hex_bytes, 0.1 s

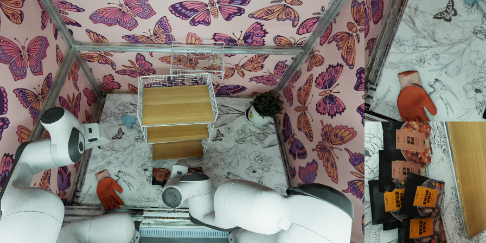R 5 972 228, 12 90 41, 14 -43 89, 77. L -386 815 319, 0 100 0, 95 0 31, 78. Camera 1133, 1 87 49, 100 -1 0

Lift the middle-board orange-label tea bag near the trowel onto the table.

7F58247D2832810805000800800800800800800000
